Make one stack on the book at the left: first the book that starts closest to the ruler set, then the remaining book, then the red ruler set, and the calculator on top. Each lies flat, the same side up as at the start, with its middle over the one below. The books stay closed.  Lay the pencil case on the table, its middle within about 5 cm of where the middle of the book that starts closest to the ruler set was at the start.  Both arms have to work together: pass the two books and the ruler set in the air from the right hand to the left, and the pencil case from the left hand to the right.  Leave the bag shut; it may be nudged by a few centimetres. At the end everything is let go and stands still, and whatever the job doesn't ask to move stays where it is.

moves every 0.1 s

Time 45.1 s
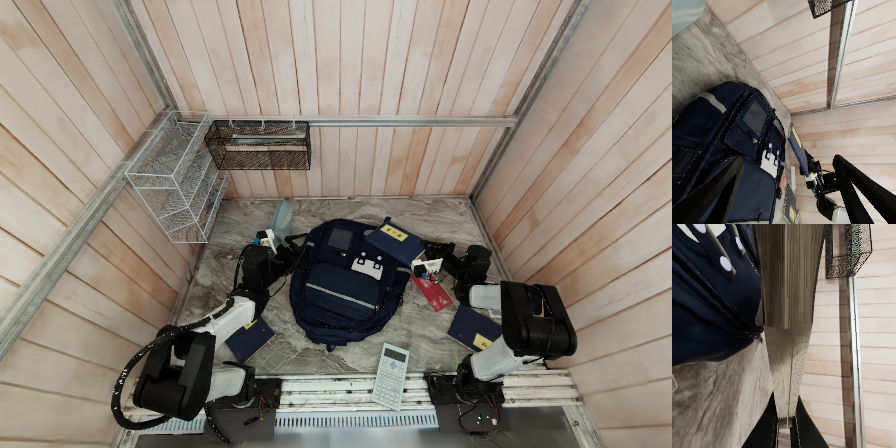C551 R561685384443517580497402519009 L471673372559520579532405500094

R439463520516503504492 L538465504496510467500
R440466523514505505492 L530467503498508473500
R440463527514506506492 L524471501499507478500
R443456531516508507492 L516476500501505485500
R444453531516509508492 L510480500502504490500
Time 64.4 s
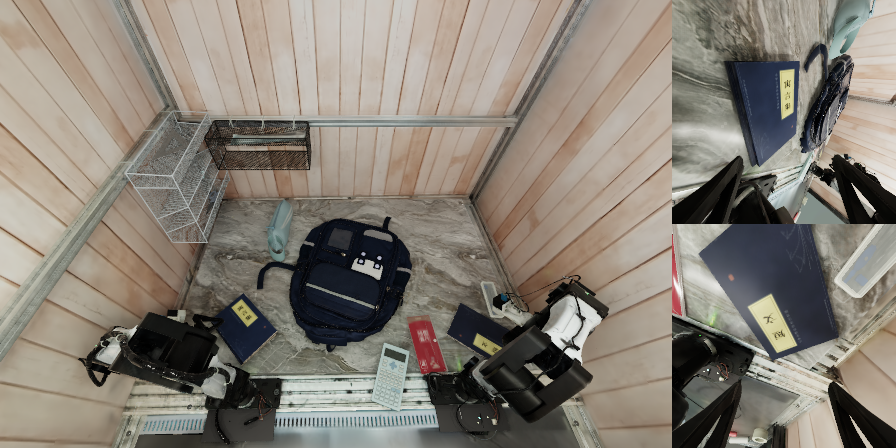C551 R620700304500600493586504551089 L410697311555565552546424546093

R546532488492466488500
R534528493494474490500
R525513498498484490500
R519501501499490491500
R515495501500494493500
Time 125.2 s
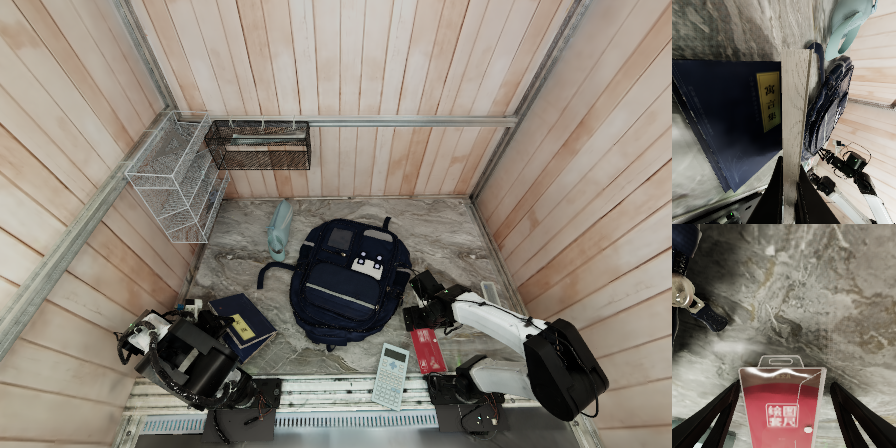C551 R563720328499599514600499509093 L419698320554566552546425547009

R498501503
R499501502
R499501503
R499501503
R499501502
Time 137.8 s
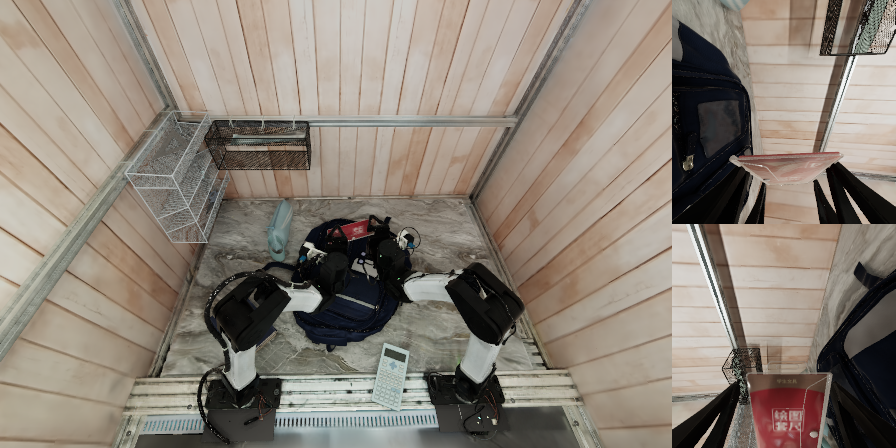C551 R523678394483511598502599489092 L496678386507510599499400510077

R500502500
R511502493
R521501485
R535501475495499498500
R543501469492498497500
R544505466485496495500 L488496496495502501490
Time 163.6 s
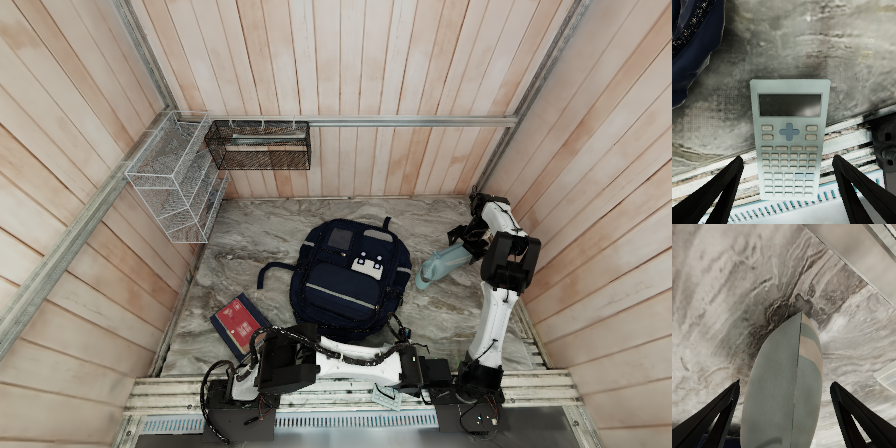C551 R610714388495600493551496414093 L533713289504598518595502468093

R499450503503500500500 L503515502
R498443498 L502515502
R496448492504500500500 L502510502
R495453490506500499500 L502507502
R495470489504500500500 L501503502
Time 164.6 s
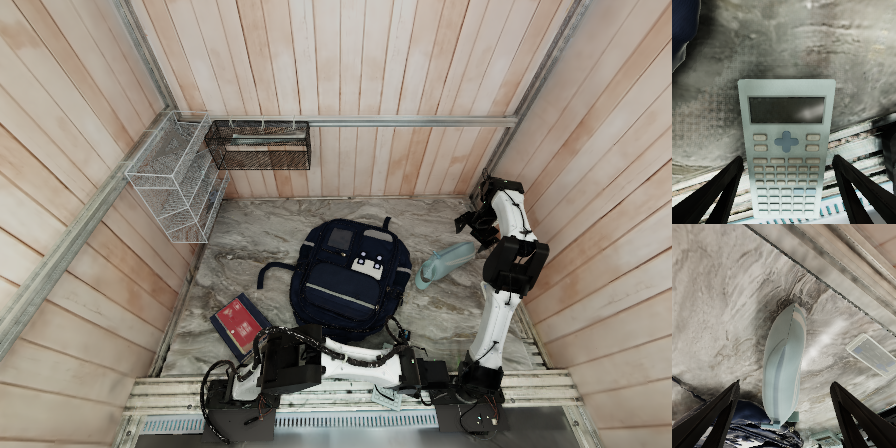C551 R610695389497600500551501414093 L534718289505598518595501468093

R498484500504500500500
R498487500503500500500
R498495500
hold
R499502500
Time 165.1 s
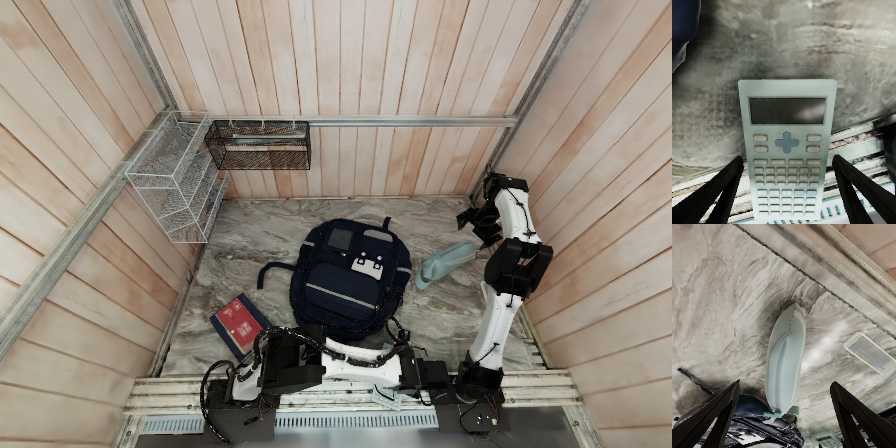C551 R610691389498600504551504414093 L534718289505598518595501468093

R499502500
R500502500
R500502501
R500502501
R500502501
R500502501
R501502501
R500502501
R500502501 L500500500500500500475
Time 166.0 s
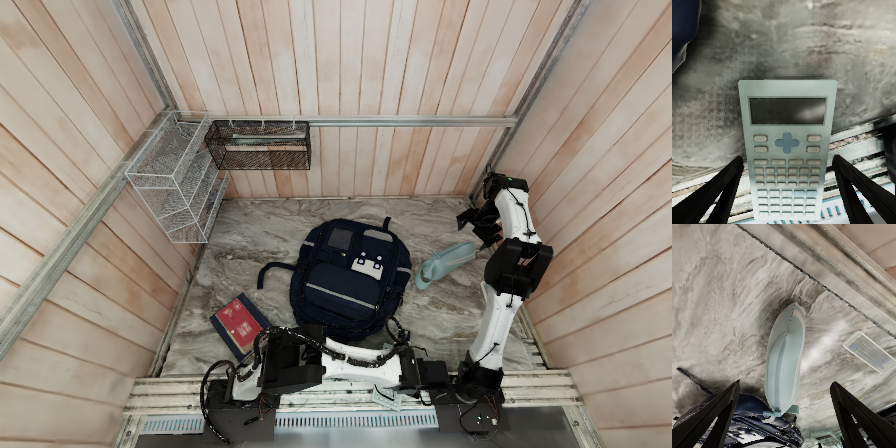C551 R610691389498600503551504414093 L534718289505598518595501468093

R500502501 L500500501500500500475
R501502501 L500500501500500500485
R500502501 L500500500500500500491
R500503500 L500489499500500500491
R500504500 L500477500500500500491
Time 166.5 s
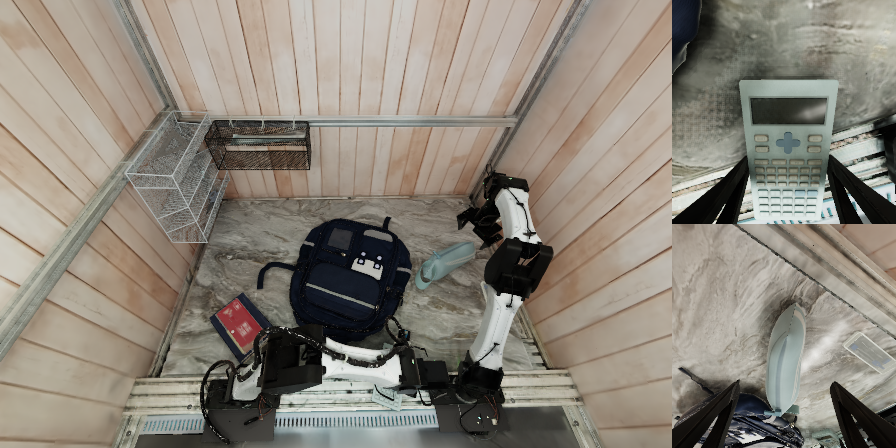C551 R610690389498600504551504414093 L534718289505598518595501468078

R500504500 L497461496500495500490
R500503500 L496446492500490499490
L482430491500480498490
L466420490500473498490
L445420499500468498490
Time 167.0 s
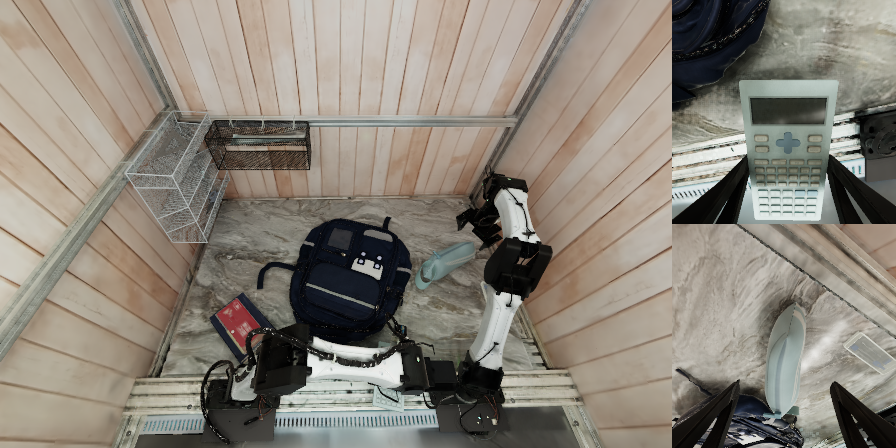C551 R610691389498600503551504414093 L529702287500598518599503484078

L432425508501466498490
L421441518501467499490
L414457524501468501490
L413471530500471502490
L415478531500473502490
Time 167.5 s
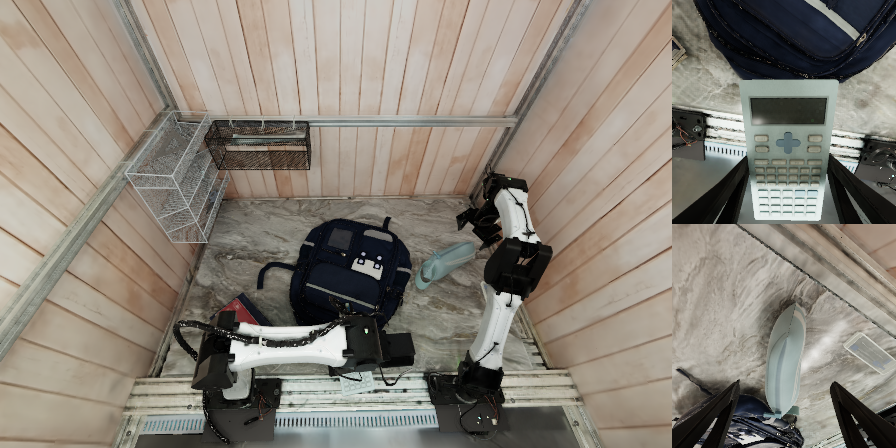C551 R610691389498600503551504414093 L501684294495598517597501522078

L417486530500477501490
L419491530500479500490
L420497529501482500490
L422500529501484500490
L424506527500488501490
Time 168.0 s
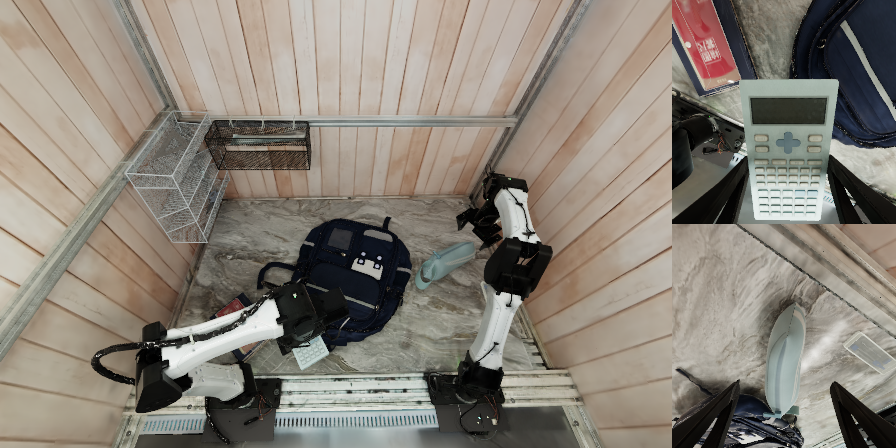C551 R610691389498600503551504414093 L469684308490598515585501553078

L425511527500490501490
L429517526500493500490
L433521526501496499490
L438527526502499499490
L442531526503501498490
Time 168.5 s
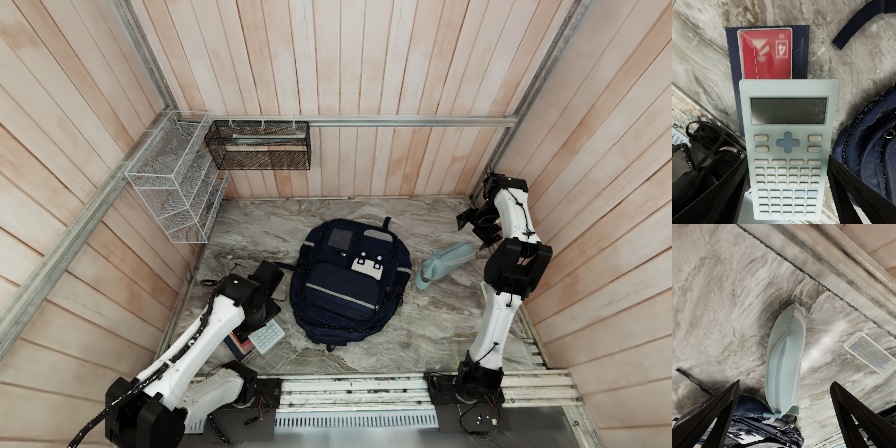C551 R610691389498600503551504414093 L436694316483598508569506572078

L452535524504503497490
L459535523505505497490
L475528522507508497490
L486521521507508497490
L496514520508508498490
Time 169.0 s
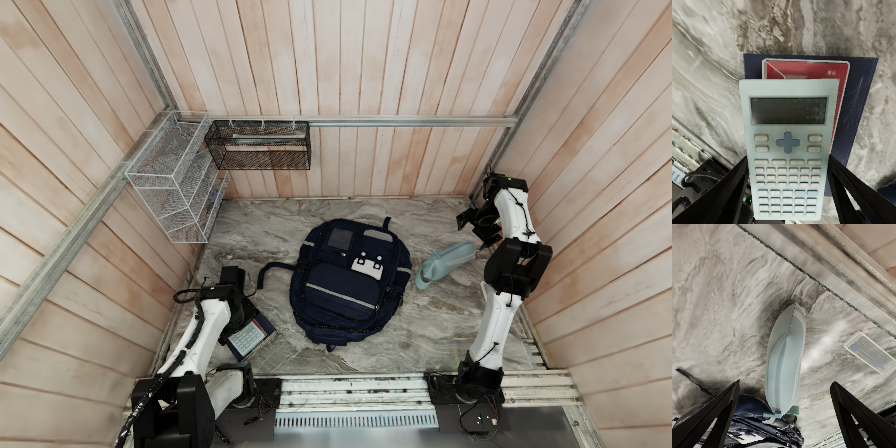C551 R610691389498600503551504414093 L420708318484599505567507574078

L500512517508506498490
L502506514507504498490
L503503509505502498490
L503503506503502498490
L503503506503501498490
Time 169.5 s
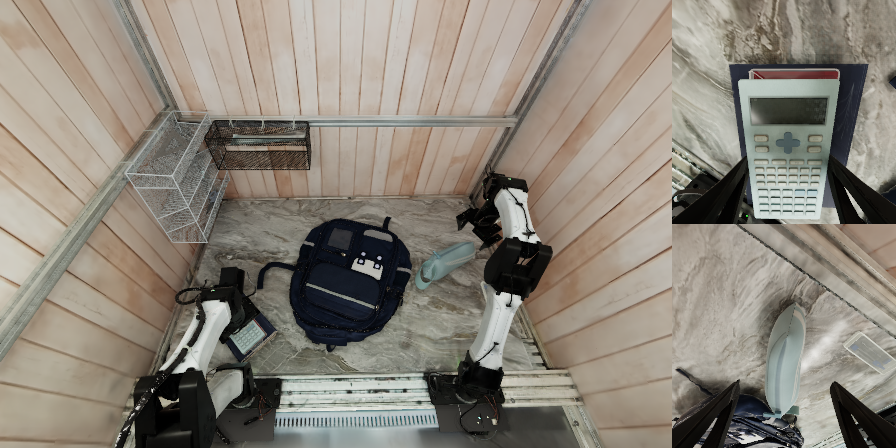C551 R610691389498600503551504414093 L420710321484598509569505572078

L503503506503501498490
L503503506503501498490
L503503505503501498490
L503503505503501498490
L502502505502501498490
L502502504502501498490
L502502504502500498490
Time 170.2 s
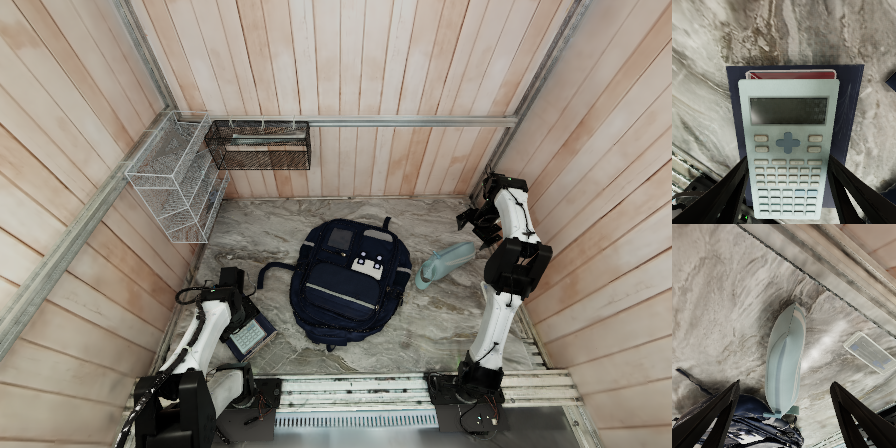C551 R610691389498600503551504414093 L420710321485598510570504571078

L502502504
L502502503
L502502502
L501501501
L501501500
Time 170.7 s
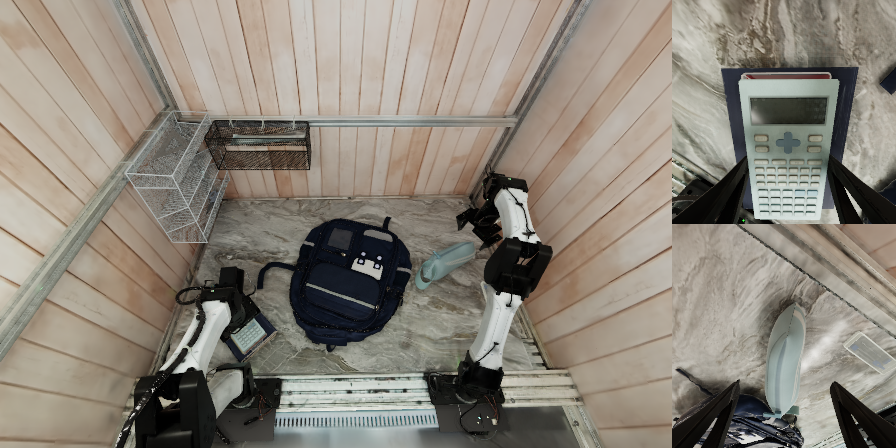C551 R610691389498600503551504414093 L420710322485598512570502571078

hold
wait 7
L501502500500500499517
L501502500500500499517
L501501500500500499513
L500495502
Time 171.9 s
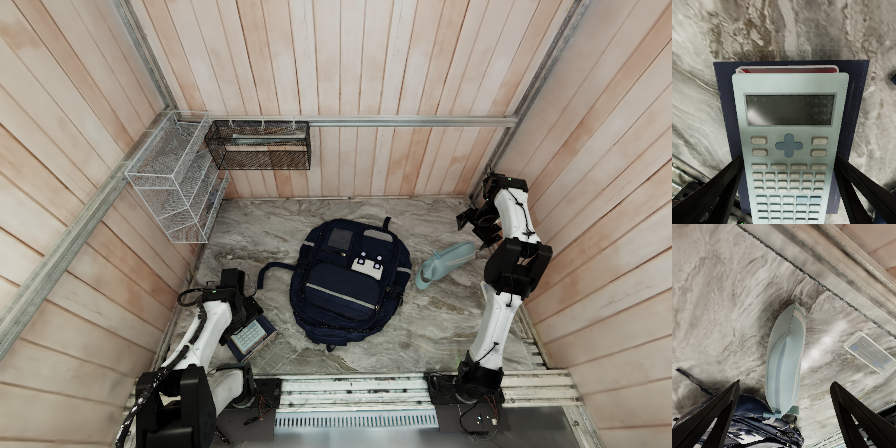C551 R610691389498600503551504414093 L421712322486599510570502571093

L499484502
L499474502
L499462502
L500457499
L500452495
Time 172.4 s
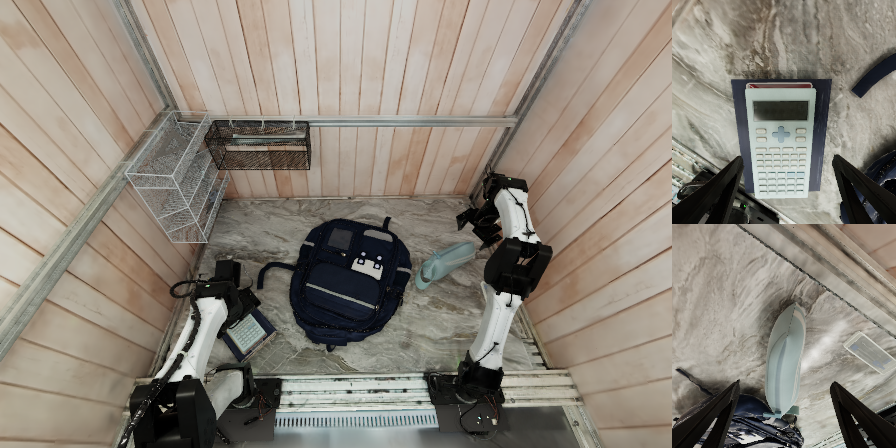C551 R610691389498600503551504414093 L420703325486598515570499571093

L501448492497500500500
L501454490496500500500
L501463488496500500500
L501480486494500500500
L501491488495500500500
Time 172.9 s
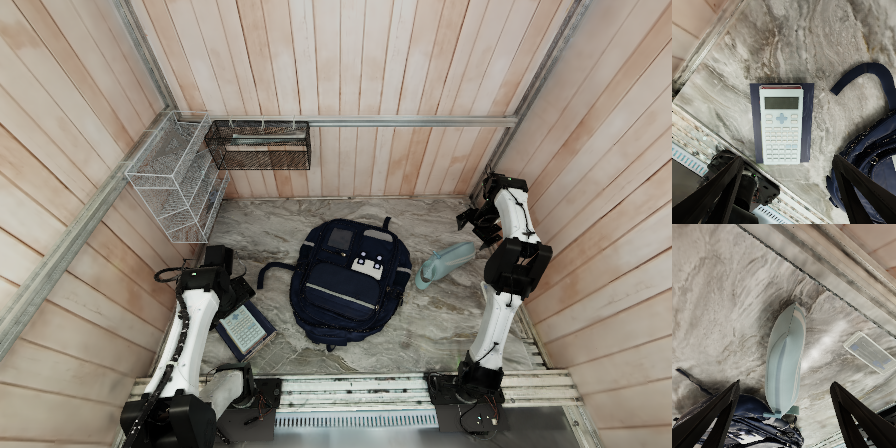C551 R610691389498600503551504414093 L420687324486598515570499571093

L501496491496500500500
L501497494
L501497496
L500497497
L500496498
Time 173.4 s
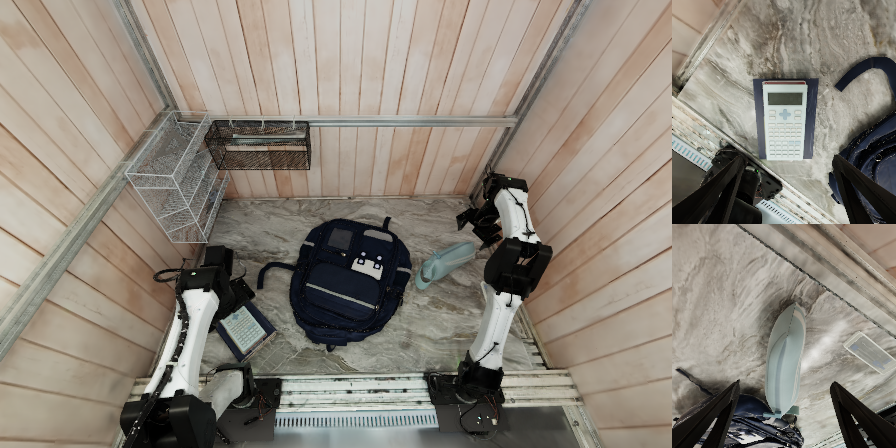C551 R610691389498600503551504414093 L421686323486598512570501571093

L500497499
hold
hold
hold
hold
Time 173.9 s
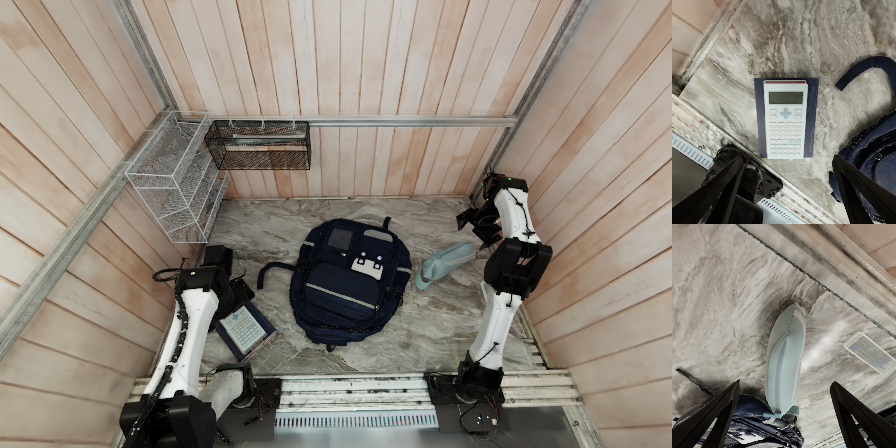C551 R610691389498600503551504414093 L421686322486598512570501571093

hold
hold
hold
hold
hold
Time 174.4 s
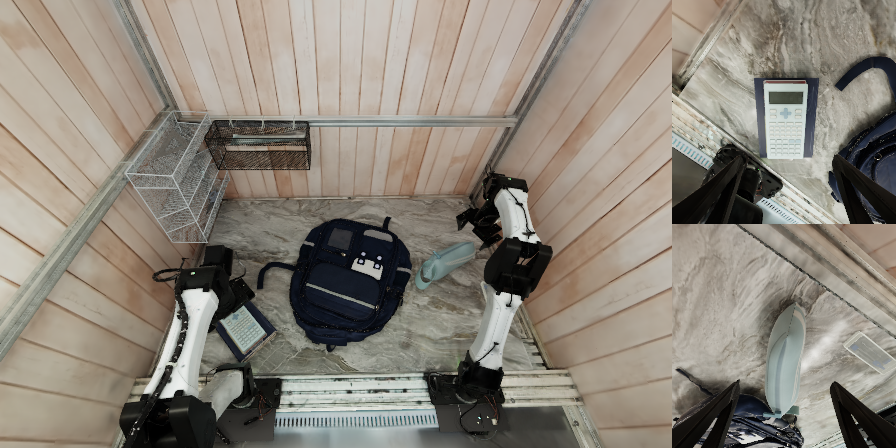C551 R610691389498600503551504414093 L421686322486598512570501572093

hold
hold
hold
hold
hold
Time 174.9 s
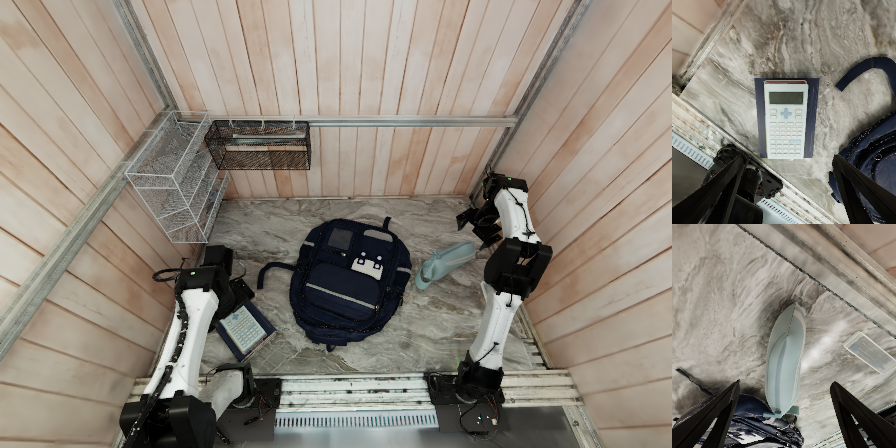C551 R610691389498600503551504414093 L420686322486598512570501572093

done
